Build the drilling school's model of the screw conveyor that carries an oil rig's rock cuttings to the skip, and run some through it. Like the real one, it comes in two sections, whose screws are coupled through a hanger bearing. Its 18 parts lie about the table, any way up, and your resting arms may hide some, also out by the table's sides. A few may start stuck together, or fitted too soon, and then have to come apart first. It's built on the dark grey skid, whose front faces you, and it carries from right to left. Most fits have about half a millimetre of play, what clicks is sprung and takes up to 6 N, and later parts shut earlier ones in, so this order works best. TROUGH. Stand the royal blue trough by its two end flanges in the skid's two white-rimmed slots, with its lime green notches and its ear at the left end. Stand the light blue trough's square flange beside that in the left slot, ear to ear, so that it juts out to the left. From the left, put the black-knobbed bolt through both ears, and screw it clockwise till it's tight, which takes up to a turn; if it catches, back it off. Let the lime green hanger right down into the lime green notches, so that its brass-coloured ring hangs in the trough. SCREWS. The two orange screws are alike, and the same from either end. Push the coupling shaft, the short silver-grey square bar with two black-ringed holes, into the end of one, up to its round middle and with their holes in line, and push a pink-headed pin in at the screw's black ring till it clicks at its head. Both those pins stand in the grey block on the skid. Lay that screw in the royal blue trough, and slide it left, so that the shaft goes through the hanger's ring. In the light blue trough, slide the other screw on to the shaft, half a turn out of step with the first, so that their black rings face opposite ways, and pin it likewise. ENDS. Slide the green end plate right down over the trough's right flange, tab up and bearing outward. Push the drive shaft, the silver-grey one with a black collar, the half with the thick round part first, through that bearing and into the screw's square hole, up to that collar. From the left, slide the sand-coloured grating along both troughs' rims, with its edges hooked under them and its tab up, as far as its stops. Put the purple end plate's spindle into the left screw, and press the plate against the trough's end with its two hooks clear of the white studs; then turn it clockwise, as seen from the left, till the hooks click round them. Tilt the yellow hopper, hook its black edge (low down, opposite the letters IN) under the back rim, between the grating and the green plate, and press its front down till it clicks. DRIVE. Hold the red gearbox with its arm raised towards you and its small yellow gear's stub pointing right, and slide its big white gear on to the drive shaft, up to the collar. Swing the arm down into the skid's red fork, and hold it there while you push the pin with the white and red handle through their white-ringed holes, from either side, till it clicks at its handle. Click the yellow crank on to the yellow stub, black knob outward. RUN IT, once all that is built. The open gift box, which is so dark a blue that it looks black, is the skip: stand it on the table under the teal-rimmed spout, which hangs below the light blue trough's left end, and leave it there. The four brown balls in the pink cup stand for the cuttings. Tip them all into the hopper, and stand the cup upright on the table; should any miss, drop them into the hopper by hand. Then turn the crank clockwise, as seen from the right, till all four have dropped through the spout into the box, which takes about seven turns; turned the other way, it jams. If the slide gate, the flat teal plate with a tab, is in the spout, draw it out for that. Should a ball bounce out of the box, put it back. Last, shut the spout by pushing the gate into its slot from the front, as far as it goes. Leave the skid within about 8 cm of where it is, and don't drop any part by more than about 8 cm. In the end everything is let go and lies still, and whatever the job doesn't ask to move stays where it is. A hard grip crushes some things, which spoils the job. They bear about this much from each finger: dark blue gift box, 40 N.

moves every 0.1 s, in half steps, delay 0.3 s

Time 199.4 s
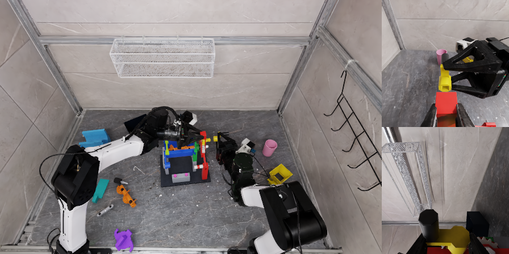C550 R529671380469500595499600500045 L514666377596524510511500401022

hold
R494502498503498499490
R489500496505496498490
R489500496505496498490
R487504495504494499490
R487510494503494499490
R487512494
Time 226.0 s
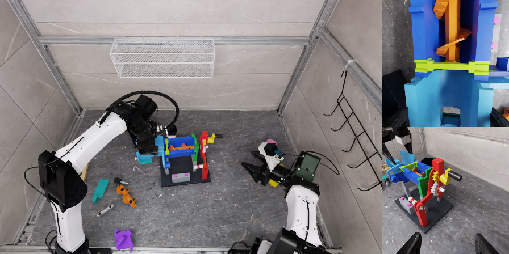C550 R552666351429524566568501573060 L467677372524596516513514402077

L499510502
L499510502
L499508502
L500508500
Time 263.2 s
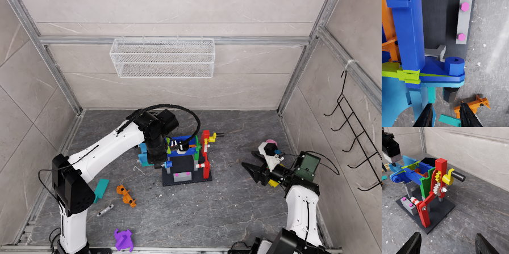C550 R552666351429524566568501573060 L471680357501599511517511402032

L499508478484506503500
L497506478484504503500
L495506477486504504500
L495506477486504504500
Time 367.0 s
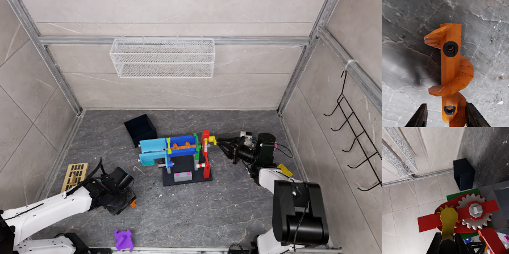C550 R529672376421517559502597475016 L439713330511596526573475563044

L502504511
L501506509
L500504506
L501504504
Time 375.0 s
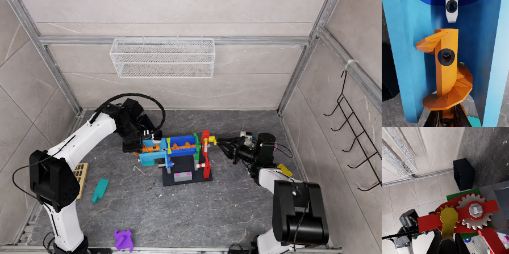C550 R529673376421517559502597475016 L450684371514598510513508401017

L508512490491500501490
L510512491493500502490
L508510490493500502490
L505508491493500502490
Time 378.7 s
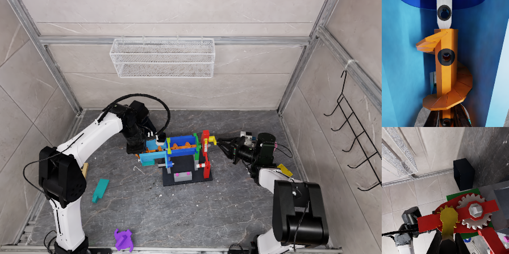C550 R529673376421517559502597475016 L452688370511599503514502401017

L508500503
L508500503
L508500503
L508500503
L508500503
L508500503
hold
L486500497
L478498497496498505490
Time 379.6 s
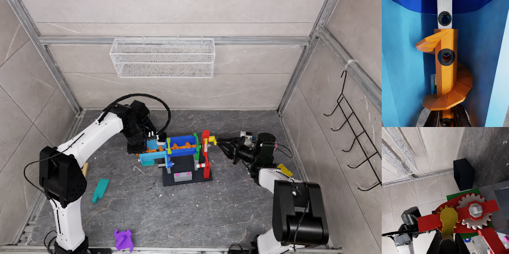C550 R529673376421517559502597475016 L453687370512599504514502401017

L479498495496498505490
L485498495496498505490
L489498494496498505490
L497498497
L501498496
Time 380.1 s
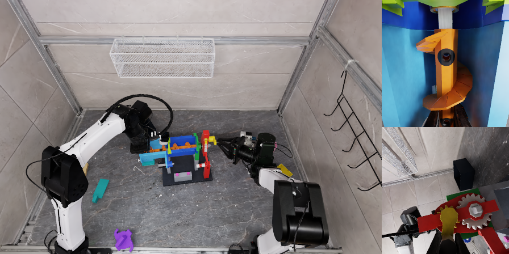C550 R529673376421517559502597475016 L456688371515599505512503401017

L504500499
L506498500
L506498500
L504498499
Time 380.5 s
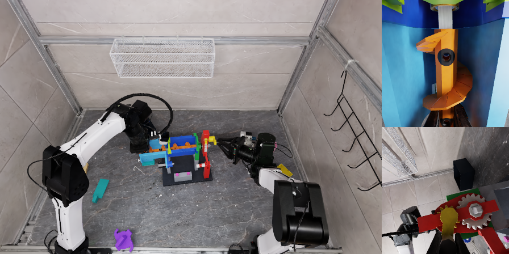C550 R529673376421517559502597475016 L456687370514599504513502401017

hold
hold
hold
L504500501
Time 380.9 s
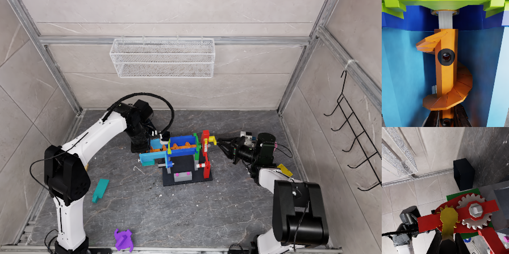C550 R529673376421517559502597475016 L457687371514599503513501401017

L508500503
L512502502
L512502502
L512500502
L512500502
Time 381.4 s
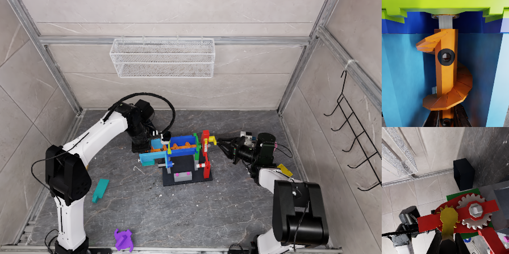C550 R529673376421517559502597475016 L457687371513599503513501401017

L508500503
L504500501
L504502501
L504502501
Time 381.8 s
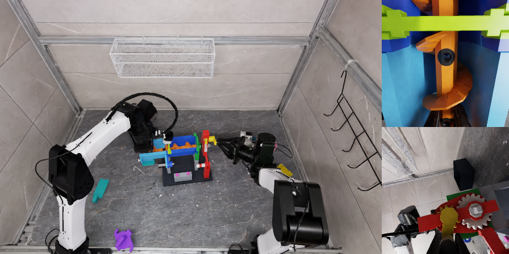C550 R529673376421517559502597475016 L459687371513599503513502401017

L504502501
L504502501
L504502501
L504502501
L504502501
L504502501
hold
L504502499
L506502500
L506502500501500498514
L506502500501500498507
L506502500501500498505
L496502499
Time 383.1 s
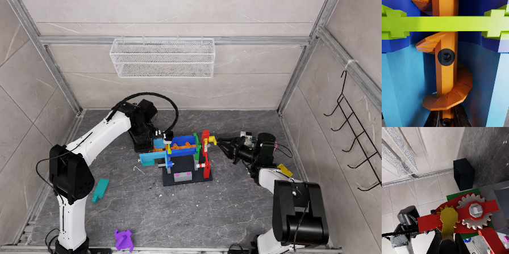C550 R529673376421517559502597475016 L459687371512599503514501401017

L494504498
L494504498
L494502498
L496502499
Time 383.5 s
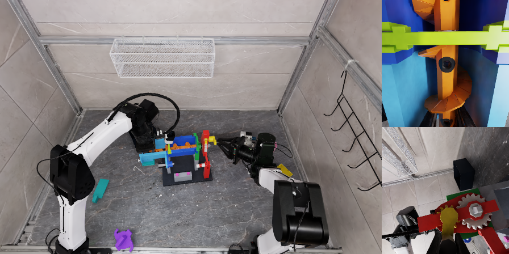C550 R529673376421517559502597475016 L461687371513599505513503401024

hold
L494476500
L487454500
L486440497
L484438497
L482448492
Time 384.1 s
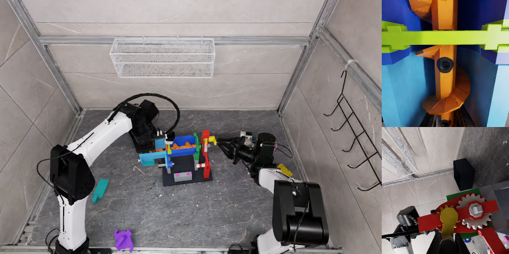C550 R529673376421517559502597475016 L461687371513599504513502401023

L480456489496500505500
L498458480501488496500
L518456472508474488500
R496512494 L533456465515462482500
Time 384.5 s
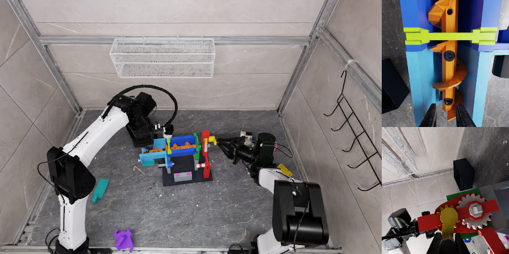C550 R529673376421517559502597475016 L461679372515599506514504401023

R491524490500498500500 L550440466525456475500
R491534497 L560434474534454469500
R492540504 L560440485534450467500
R492534504 L557452494534446467500
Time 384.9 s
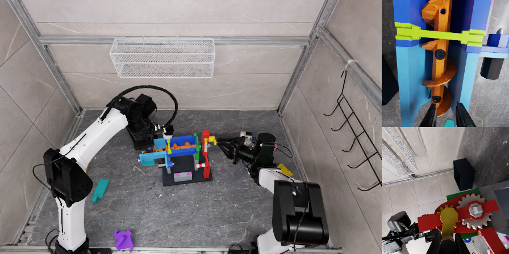C550 R529673376421517559502597475016 L462678368516599504523501403023

R495522502 L555458500536444468500
R496508501 L555460500536442468500
R496506499 L556454502539442467500
R496506499 L556454504540440463500
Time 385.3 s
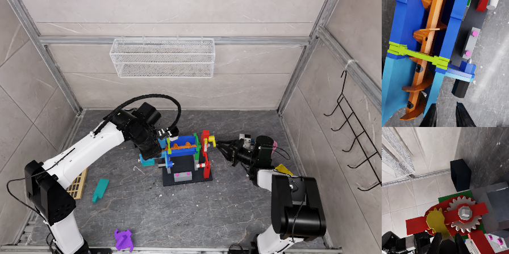C550 R529677376421517559502597475016 L472674359526595519544506410023

R496506499 L553458505540440463500
R496506499 L551470507540440463500
R496506499 L550476509541438461500
R498506499 L547494512541440461500
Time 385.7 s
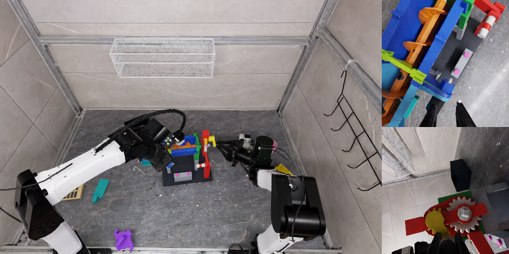C550 R528677376421516559502597476016 L481675354530589534563509423023

R498506499 L542504512539442460500
R498504499 L533496520536450464500
R499504497 L532502524534454467500
L529510527531460471500
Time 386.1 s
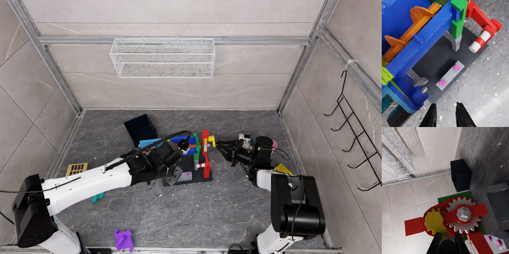C550 R528678376421516559502597476016 L489683349529582550579509440023

L524526523527466476500
L514514520521474482500
L516502522521476482500
L516492522521478482500
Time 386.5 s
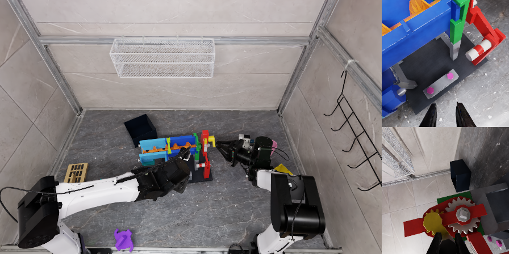C550 R528678376421516559502597476016 L493690348528573562589505454023

L515498518520480486500
L508500513516484491500
L506496515516484491500
L504490514516486491500
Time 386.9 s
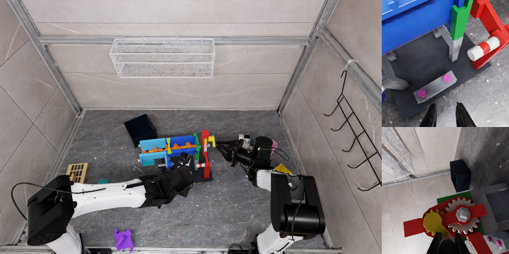C550 R528678376421516559502597476016 L495695348527570567592502461023

L504492514516486491500
L504496512515488493500
L504496512515488494500
L504496512515488494500
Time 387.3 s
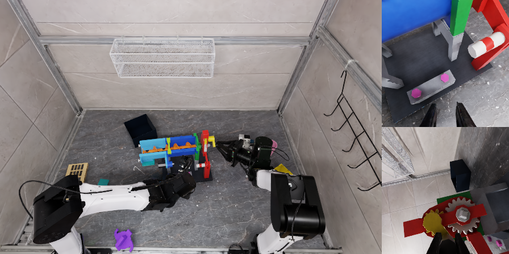C550 R528678376421516559502597476016 L497698348526568569593500465023

L502488511515488494500
L500484513515490494500
L498480512512490496500
L497480514511490498500
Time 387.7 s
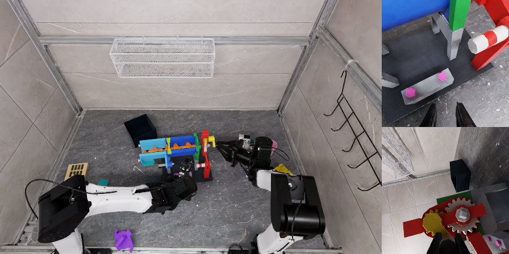C550 R528678376421516559502597475016 L497701348526567570594499466023

L497480514511490498500
L497480514511492498500
L500480513511494498500
L501484509507496498500
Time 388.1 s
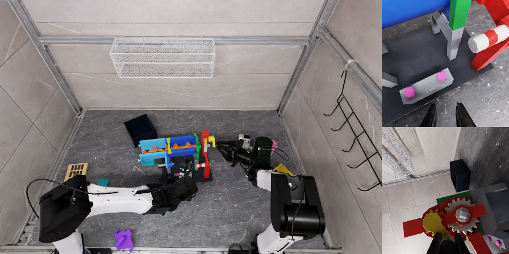C550 R528678376421516559502597475016 L497701348525566571595499467023

L502488505
L503492503
L504494501
L504494499
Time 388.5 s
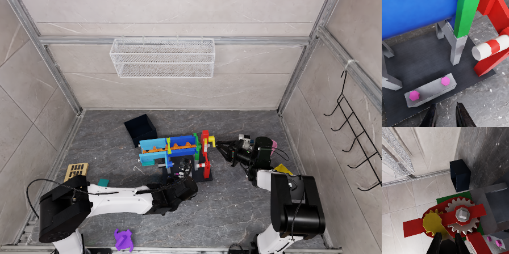C550 R528678376421516559502597475016 L497700349523563574595500470023

L504494499
L504496499
hold
hold
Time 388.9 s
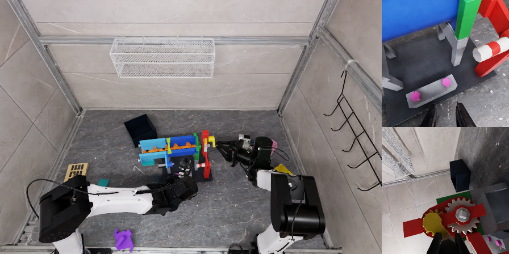C550 R528678376421516559502597475016 L497699349523562575596500471023

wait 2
L503510516
L505518529
L506522538
L504522537
L504518533
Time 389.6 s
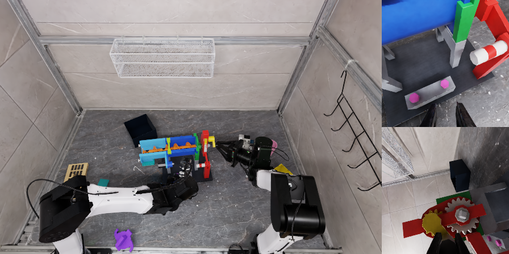C550 R528678376421517559502597475016 L497699350524562575596499471023

L507514528
L511514525
L509516524
L506516521
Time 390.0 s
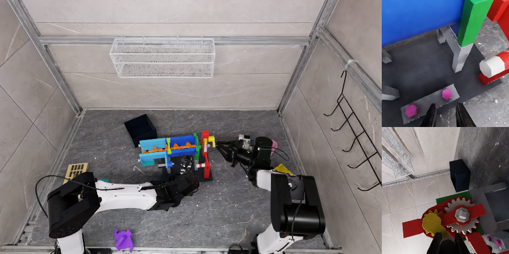C550 R528678376421517559502597475016 L498702354523563575596500471023

L504518518
L503518516
L502514513
L500510513
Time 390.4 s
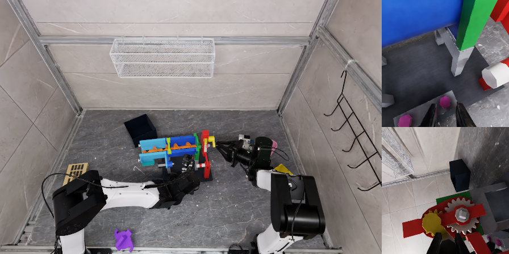C550 R528678376421517559502597475016 L499704356523562575596499471023

L499506510
L499506510
L497506509
L497506509
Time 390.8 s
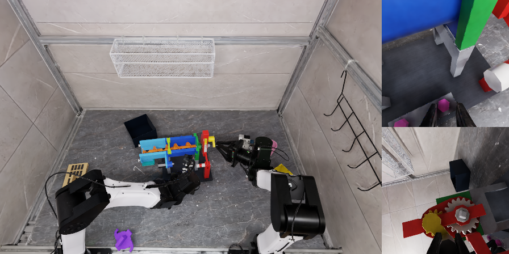C550 R528678376421517559502597475016 L500705357524562575596499471023

L497506508
L499506504
L500504500
hold
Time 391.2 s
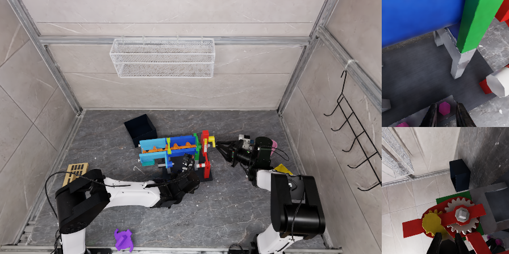C550 R528678376421517559502597475016 L500705358524562575596499470023

hold
hold
hold
hold
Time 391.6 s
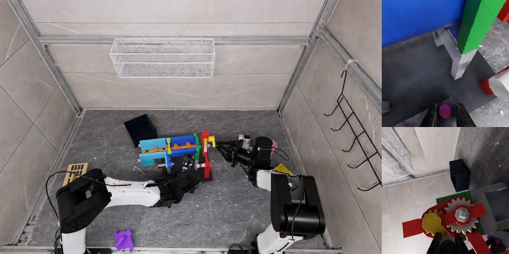C550 R528678376421517559502597475016 L500706358524562574595499470023

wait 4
L496502499500500500494
L496502501500500500494
L496502501500500500479
L496502501500500500482
L498502499500500500490
L496502499500500500490
L496502499500500500490
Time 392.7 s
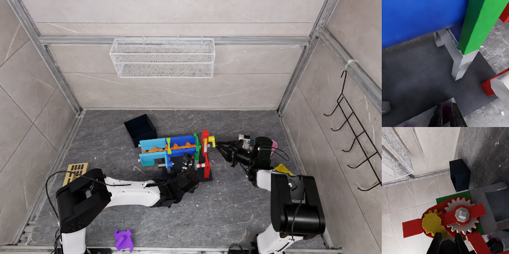C550 R528678376421517559502597475016 L500706358524562575595499470011

L498502499
hold
L498502499
L496502499
L499502497
L499502497
L498502499
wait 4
L499502497
L498502499
L498488499
L496472499
L497460497
L497446497
L498446499
L498452499
L496416499
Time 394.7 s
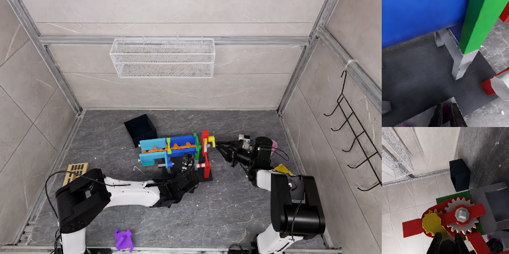C550 R528678376421517559502597475016 L500706358524562575595499470011

L496376501
L491336501498498499490
L488316504499496497490
L463340515487490500490
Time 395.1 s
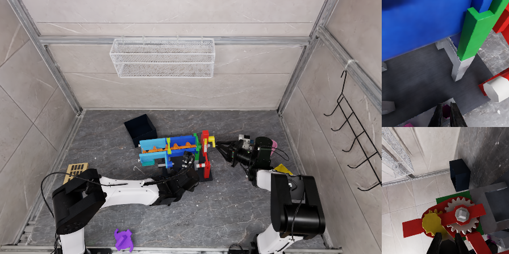C550 R528678376421517559502597475016 L500701358524563574595500470011

L438376521477484505490
L416428530466478507490
L405460531459476507490
L423488516463480509490
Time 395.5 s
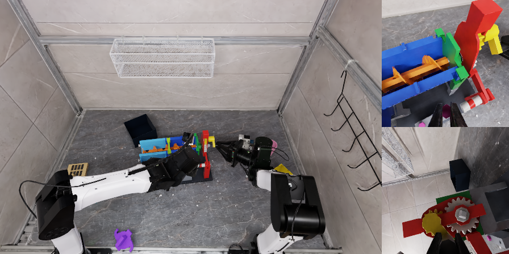C550 R528678376421517559502597475016 L500675362525562575596496472011

L430510514461482508490
L439522513461484508490
L451518508466486505490
L452508511472484503490
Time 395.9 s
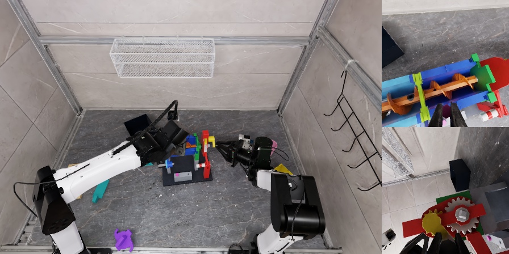C550 R528678376421517559502597475016 L488665371515572568599493485011

L460504505477488500490
L470502502479490499490
L475508500483492501490
L484512497487492500490
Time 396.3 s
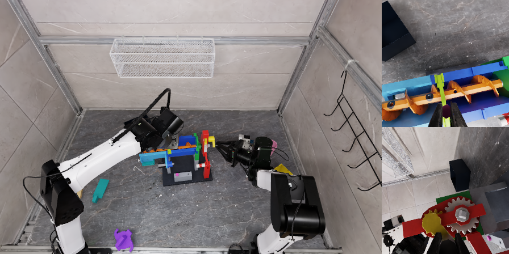C550 R528678376421517559502597475016 L480669375508581558600495494011

L489514494489494501490
L491512497492494499490
L489512501492494499490
L487512500494494500490
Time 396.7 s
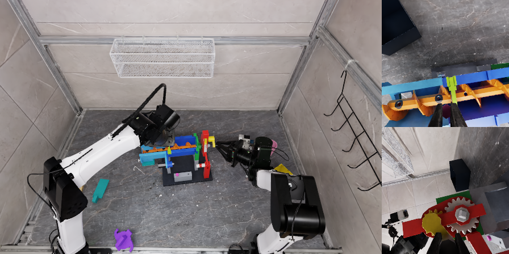C550 R528678376421517559502597475016 L476671377506585552600495498011

L487514500494494500490
L491512497494496500490
L493510496496496501490
L497506497
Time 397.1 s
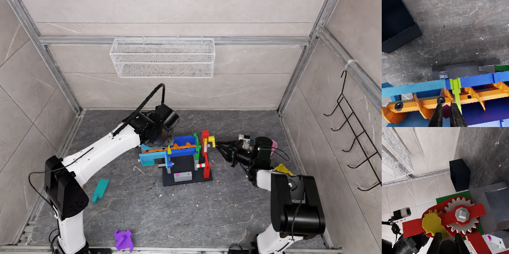C550 R528678376421517559502597475016 L475673378505586550600494500011

L498504495
L499502496
L499502496
L499502496
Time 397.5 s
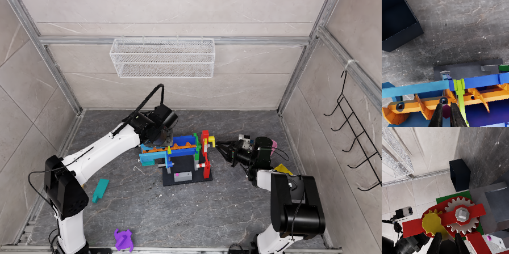C550 R528678376421517559502597475016 L474674378505587549600494501011

L499502496
hold
hold
hold
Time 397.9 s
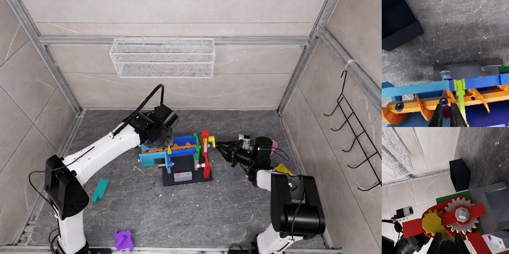C550 R528678376421517559502597475016 L474674378504587549600494502011

hold
hold
L501496503
L501496503
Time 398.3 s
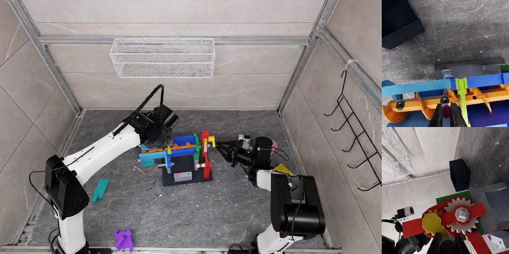C550 R528678376421517559502597475016 L473675377504588548600494503011

L500502506
L501508511504502499490
L500512513
L501516511504504499490
L499520510504504499490
L500516506504504499490
L503512503504504499490
L502502505505504498490
